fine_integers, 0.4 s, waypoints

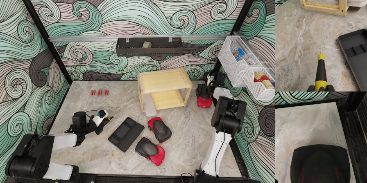R 560 -466 94, 69 -9 -72, -13 -99 0, 94. L 319 186 82, 65 -60 -48, -74 -65 -19, 15. Camera -128 -43 859, 66 5 -75, 3 -100 -4
56005,-46639,9396,28633,-1899,11652,9413,31876,18561,8225,22091,-11489,14324,1485

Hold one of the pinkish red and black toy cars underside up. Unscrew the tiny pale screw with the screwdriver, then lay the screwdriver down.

55970,-46614,5038,28641,-1893,11630,9490,31880,18558,8226,22084,-11496,14334,0
